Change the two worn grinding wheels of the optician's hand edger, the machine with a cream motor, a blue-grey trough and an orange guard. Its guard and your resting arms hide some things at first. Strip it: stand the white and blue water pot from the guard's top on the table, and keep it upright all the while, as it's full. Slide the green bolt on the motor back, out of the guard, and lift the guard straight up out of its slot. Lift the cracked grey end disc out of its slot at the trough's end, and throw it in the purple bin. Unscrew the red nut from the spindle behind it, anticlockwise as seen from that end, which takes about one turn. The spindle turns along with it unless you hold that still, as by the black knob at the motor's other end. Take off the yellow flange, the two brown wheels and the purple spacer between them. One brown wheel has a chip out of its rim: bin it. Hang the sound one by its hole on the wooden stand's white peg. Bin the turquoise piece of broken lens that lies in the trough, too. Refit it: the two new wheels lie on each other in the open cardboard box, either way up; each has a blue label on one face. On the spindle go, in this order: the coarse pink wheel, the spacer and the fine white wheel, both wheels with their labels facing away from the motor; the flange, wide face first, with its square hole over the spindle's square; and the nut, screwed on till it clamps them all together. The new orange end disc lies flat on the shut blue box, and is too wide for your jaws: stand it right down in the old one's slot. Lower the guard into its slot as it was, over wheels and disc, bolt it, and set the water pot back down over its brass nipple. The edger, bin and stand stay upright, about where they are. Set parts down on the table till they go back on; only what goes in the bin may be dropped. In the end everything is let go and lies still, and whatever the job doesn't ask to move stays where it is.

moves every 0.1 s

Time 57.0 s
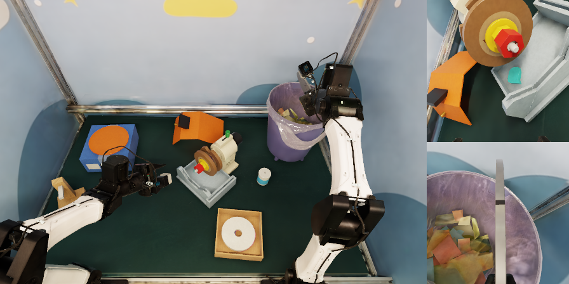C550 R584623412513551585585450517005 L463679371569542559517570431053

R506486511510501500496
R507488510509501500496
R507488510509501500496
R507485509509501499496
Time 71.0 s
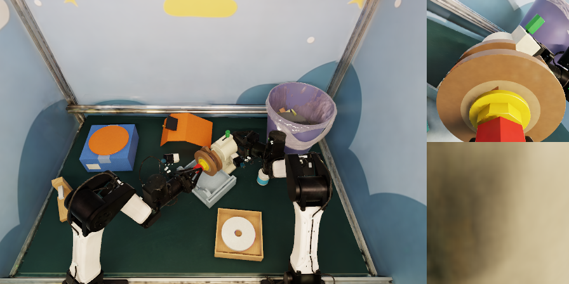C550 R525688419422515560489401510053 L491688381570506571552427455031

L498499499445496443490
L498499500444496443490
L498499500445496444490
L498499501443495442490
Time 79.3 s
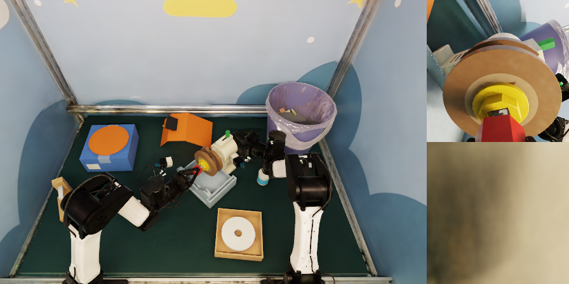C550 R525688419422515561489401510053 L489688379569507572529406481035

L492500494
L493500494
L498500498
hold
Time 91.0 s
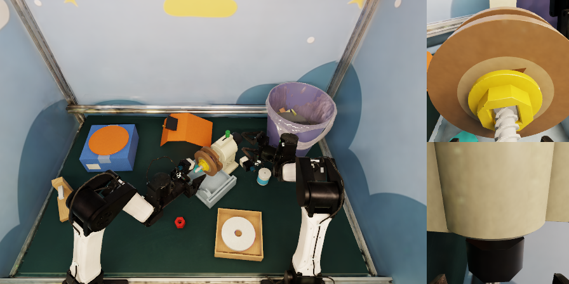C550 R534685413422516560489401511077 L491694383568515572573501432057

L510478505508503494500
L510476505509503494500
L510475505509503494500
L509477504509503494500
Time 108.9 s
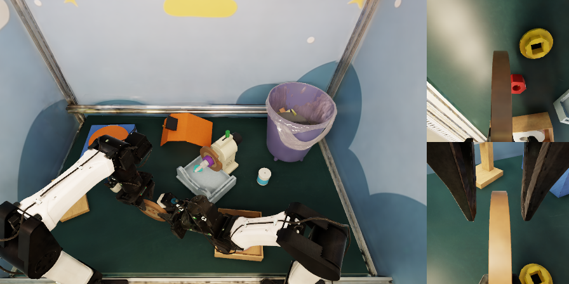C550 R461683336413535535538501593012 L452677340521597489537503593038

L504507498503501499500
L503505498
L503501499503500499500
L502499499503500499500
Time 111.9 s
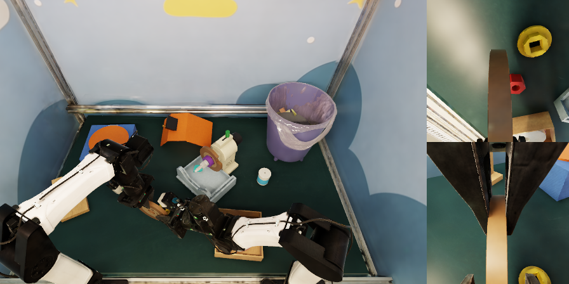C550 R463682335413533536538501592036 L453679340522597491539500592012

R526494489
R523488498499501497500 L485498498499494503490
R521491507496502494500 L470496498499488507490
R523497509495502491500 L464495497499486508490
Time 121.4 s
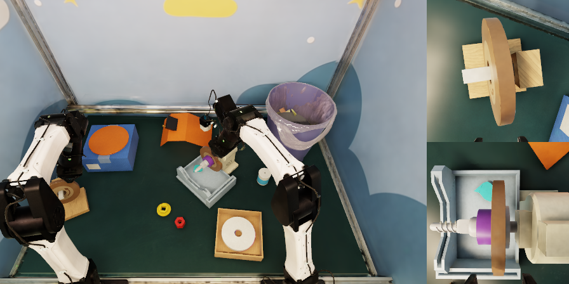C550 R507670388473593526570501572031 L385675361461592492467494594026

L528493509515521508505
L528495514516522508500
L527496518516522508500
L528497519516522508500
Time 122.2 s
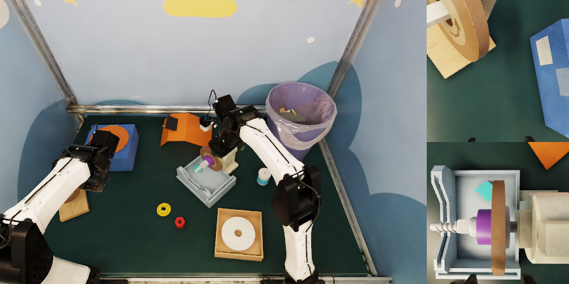C550 R507670388473593526570501572031 L402678363454584529512473596034

L530494520518522509500
L530495519518522509500
L532494519518523508500
L532492519518523508500
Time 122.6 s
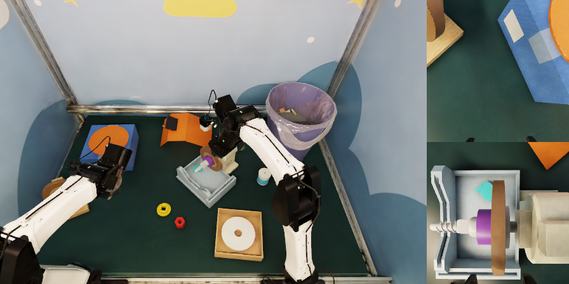C550 R507670388473593526570501572031 L412681365457575551539464585036

L534490519518523508500
L535489519519523508506
L536488519519523507506
L537487518519523507505
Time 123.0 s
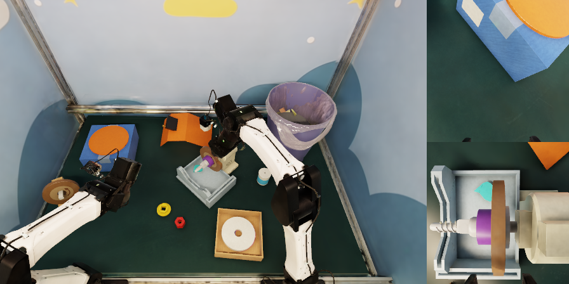C550 R507670388473593526570501572031 L420683367464566566559461571041

L538484518519523507500
L540483517519524507500
L540481517519524506500
L541479516519524505500
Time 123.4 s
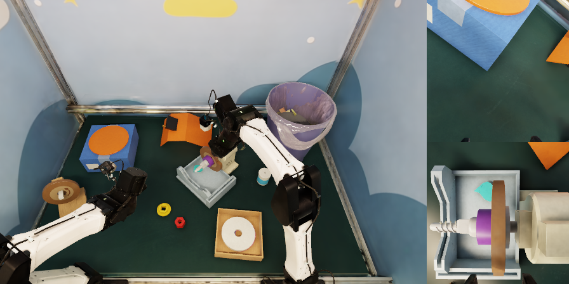C550 R507670388473593526570501572031 L431685369477555580579462548043

L543478515519524504500
L546478514518526504506
L548479513518527504506
L549481512517527504505
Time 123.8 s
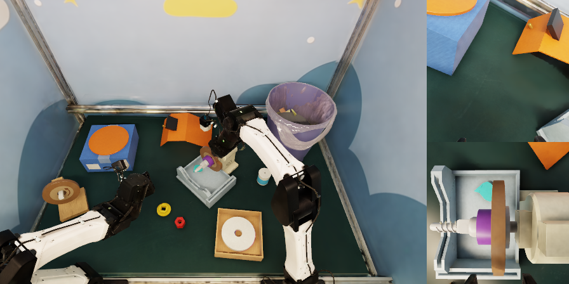C550 R507670388473593526570501572031 L441684371492544589590464525048

L550483511517528504500
L550482510518528503500
L551482509519528502500
L552481507519529502505
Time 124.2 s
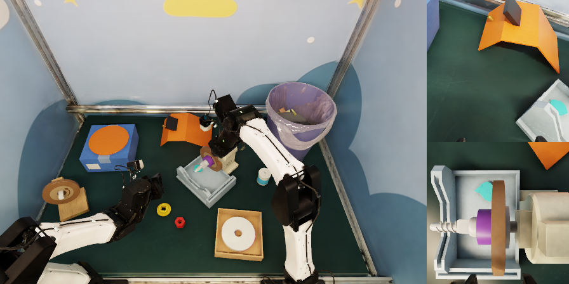C550 R507670388473593526570501572031 L451686373511537592596471501050

L552479506520530502505
L550478505521529501500
L549479505521529501500
L548481503521529501500
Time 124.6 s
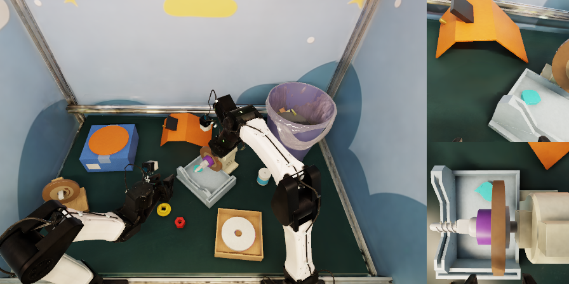C550 R507670388473593526570501572031 L462689375531529591594479475054

L548480501522529501500
L548480500522529500506
L547480500523529500506
L547477504524529499505
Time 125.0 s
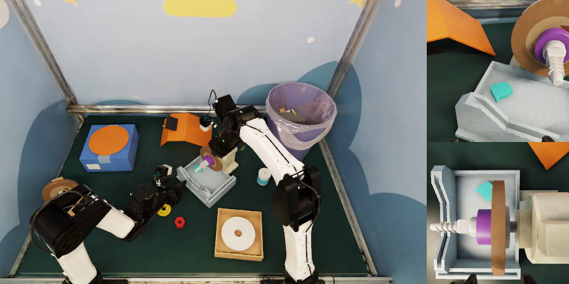C550 R507670388473593526570501572031 L473694375551524583586488451059

L548473507525529499500
L548470511523524497500
L548470512519519496500
L544472515515513495500
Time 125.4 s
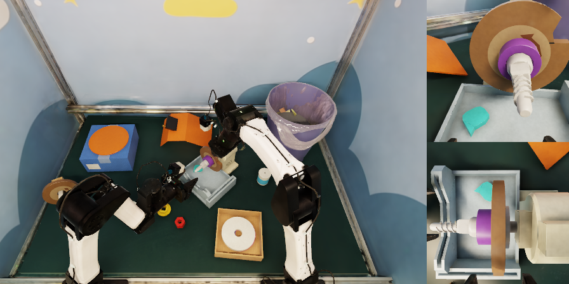C550 R507670388473593526570501572031 L484693380564515575576497435060

L539476515511509495500
L534480513508507496500
L525485505506507497500
L522489504504506498500
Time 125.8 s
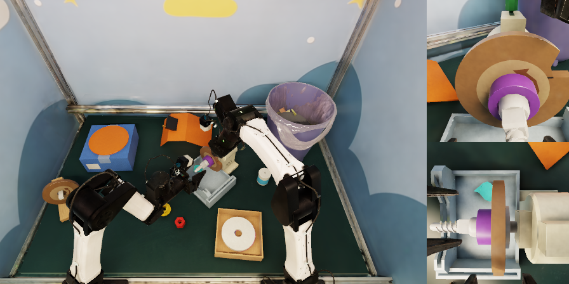C550 R507670388473593526570501572031 L491690386566509574575499433061

L520492504503505498500
L521492505503505498500
L521491504504505497500
L519491503504505497500
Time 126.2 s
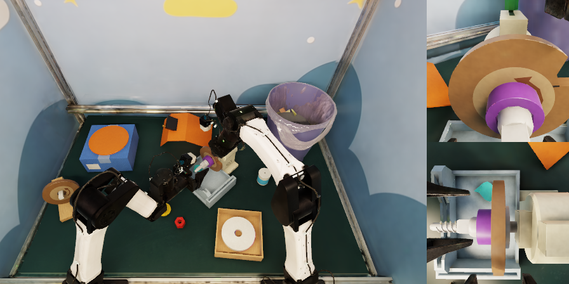C550 R507670388473593526570501572031 L494690388567510574574499433061

L518490503504505497500
L518489502504505497500
L519488502504505497500
L517490500504505497500
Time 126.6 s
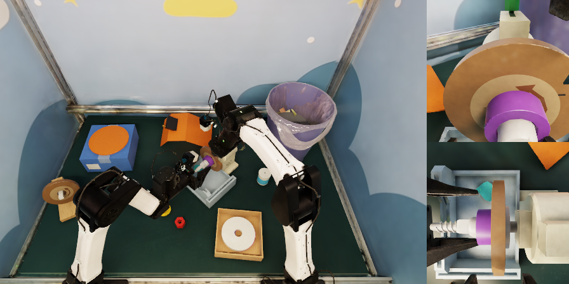C550 R507670388473593526570501572031 L495691390567510573574499433061

L515490499504505497500
L515489499504505497500
L515487499504504497500
L515487499504504497500
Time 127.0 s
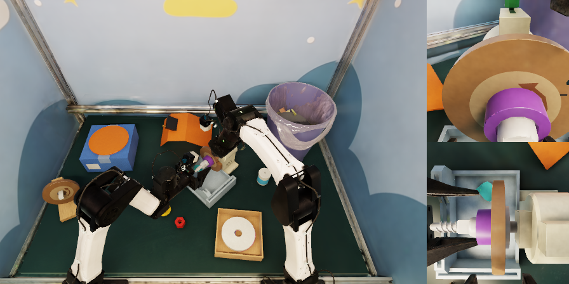C550 R507670388473593526570501572031 L495691390567510573574499433061

L515487499504504497500
L515487499504504497500
L515487499504504497500
L515487499504504497500
L514487499504504497500
L514487499504504497500
L515487499504504497500
L515487499504504497500
L515487499504504497500
L510488497504504497500
L506487495504504497500
L503487491504504497500
L500488488504504497500
L500488489504504497500
L501485490505504497500
L502484492504503497500
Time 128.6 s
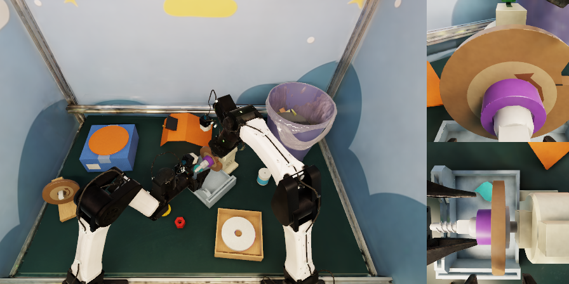C550 R507670388473593526570501572031 L495692389568511573573499432061

L503483493504503496500
L506483495504503496500
L508483497504503496500
L510483499504503496500
L512483501504503496500
L514483503504503496500
L514486504504503497500
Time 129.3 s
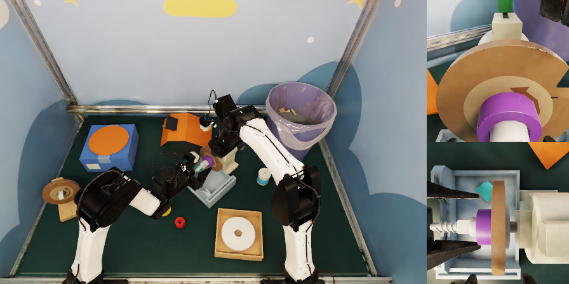C550 R507670388473593526570501572031 L496690389568509572573500431061

L511491502502503498500
L508496500501503499500
L507499499
L507499499
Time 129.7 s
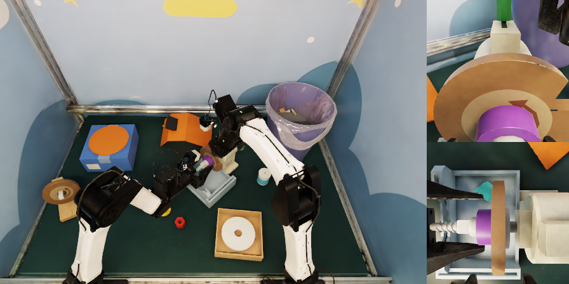C550 R507670388473593526570501572031 L497689390569507572572500431061

L506498499
L506497499
L505498499
L504500499
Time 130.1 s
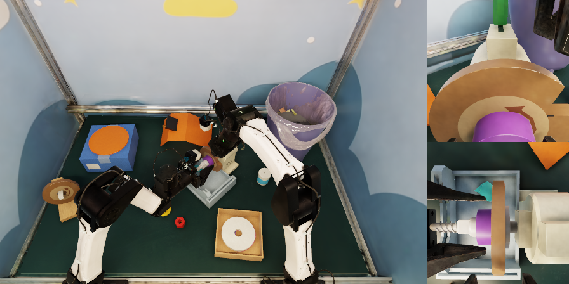C550 R507670388473593526570501572031 L498688390570507571571500430061

L503501499
hold
hold
L500497500
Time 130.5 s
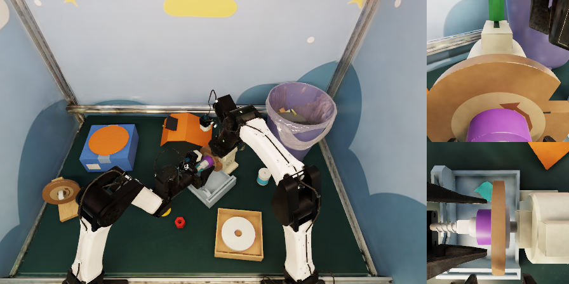C550 R507670388473593526570501572031 L499689390571507570571500429061

L499497500
L500497500
L499497500
L499498500
L499498500
hold
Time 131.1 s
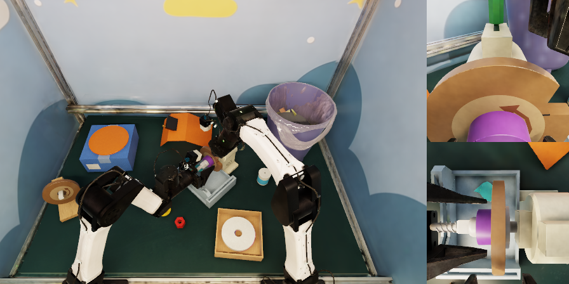C550 R507670388473593526570501572031 L499688390571506570571500429061

hold
hold
L499500500500499500460
L500500500500499500460
L500500500500499500460
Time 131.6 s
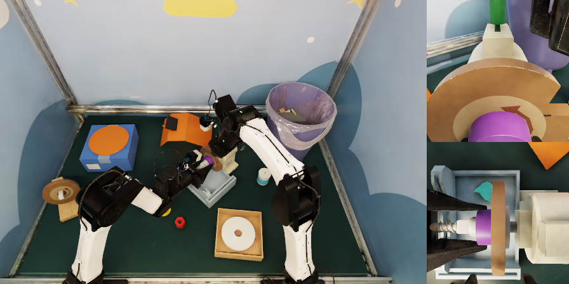C550 R507670388473593526570501572031 L499688390570506571571500429043

L500500500500500500460
L500500500500500500460
L492500494
L483500488
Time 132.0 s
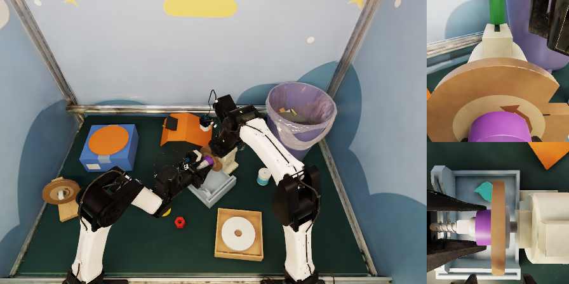C550 R507670388473593526570501572031 L499688389570506571571500430043

L477500480
L475500476
L475500474
L474499474
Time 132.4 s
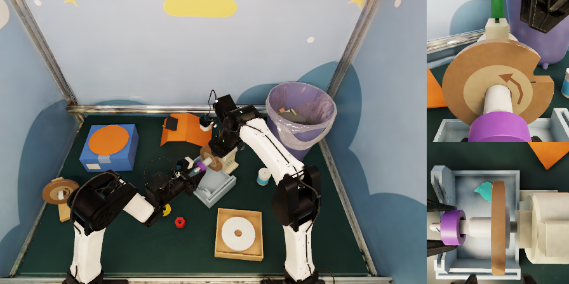C550 R507670388473593526570501572031 L491689382570506571571500430043

L474499474
L474496476
L477496480499500500490
L479495485497499501490
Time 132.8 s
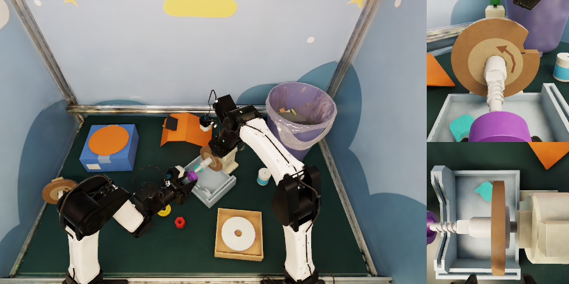C550 R507670388473593526570501572031 L485691374570509571571499429043

L479494491492497503490
L477499494486495507490
L475510496479493510490
L473523496473492513490
